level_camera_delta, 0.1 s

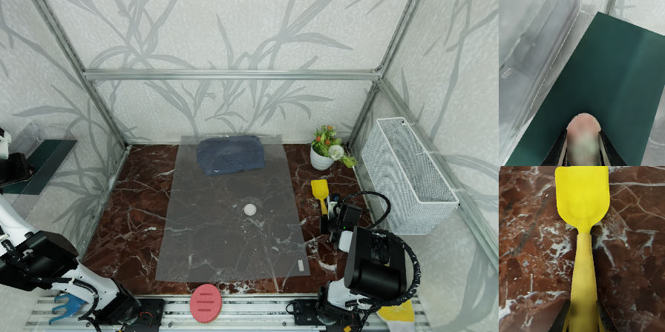R 302 862 439, 0 71 70, 100 1 0, 25. L -621 519 405, -22 80 55, 93 -1 38, 28. Camera 885, 0 77 63, 100 0 0

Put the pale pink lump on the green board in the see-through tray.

R500498501501500500496 L503505500498500498496
